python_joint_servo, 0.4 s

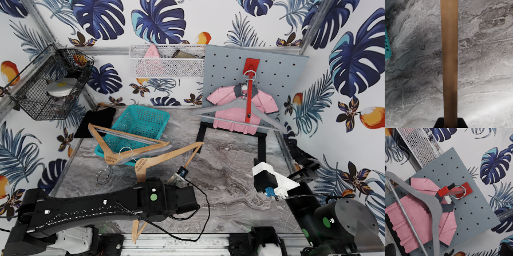R joints 2 22 61 -38 -13 -56, 165 -262 423, 97 25 2, 12 -55 83, 93. L joints -77 92 79 -72 -29 -41, 148 32 164, 49 5 -87, -48 -82 -32, 10. Camera -55 -61 798, 63 0 -78, 0 -100 0
right.servo_j([0.030, 0.376, 1.069, -0.661, -0.224, -0.977])
right.gripper.move(0.093)
left.servo_j([-1.352, 1.609, 1.375, -1.263, -0.510, -0.721])
left.gripper.move(0.010)

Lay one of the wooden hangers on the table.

left.servo_j([-1.437, 1.747, 1.433, -1.126, -0.171, -0.210])
left.gripper.move(0.000)
